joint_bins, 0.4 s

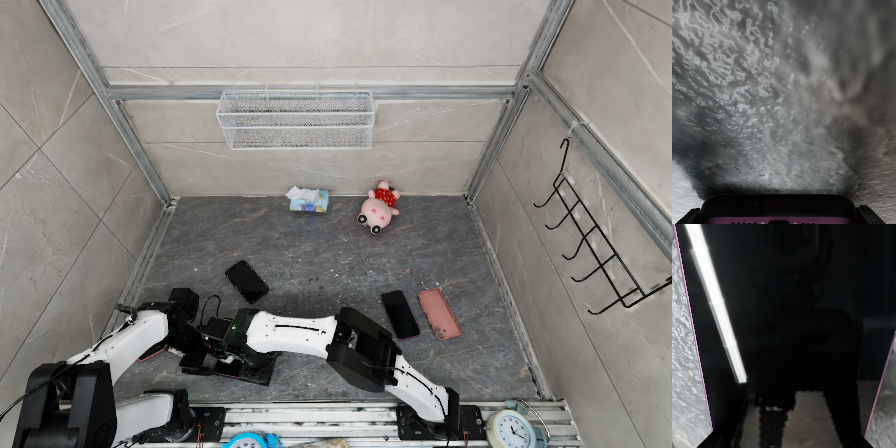R joints 75 131 107 -67 1 -6, 121 118 30, 0 -1 -100, 98 -18 0, 56. L joints 0 71 31 -53 22 -79, 146 244 20, -7 -37 -93, 98 -18 -1, 74. Camera -117 -57 888, 64 -1 -77, -1 -100 0

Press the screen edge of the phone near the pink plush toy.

128 127 127 129 128 128 153 128 128 128 128 128 128 175
